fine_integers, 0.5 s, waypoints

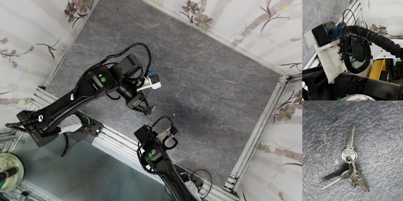R 114 -69 88, 5 -5 -100, -43 -90 3, 24. L 227 37 279, -25 -88 -40, -24 -34 91, 31. Camera 234 31 920, 5 2 -100, 48 -87 1
11377,-6931,8827,30231,-6791,958,2410,22700,3658,27949,19405,-4081,-849,3126

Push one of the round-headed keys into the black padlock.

11387,-6920,8839,30232,-6792,958,2470,23558,3613,11872,22361,-5157,-3996,1893
